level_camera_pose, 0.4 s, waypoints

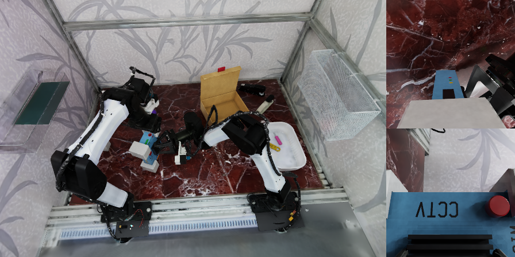R -161 749 417, -90 6 -44, -4 -100 -6, 64. L -182 668 464, 16 96 21, 94 -9 -33, 67. Camera 872, -1 82 57, 100 2 0
R460687354410506456496400494064 L454667366516596521594491467067

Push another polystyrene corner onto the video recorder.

R459681356410501457505401487022 L453671363513598513594492467026
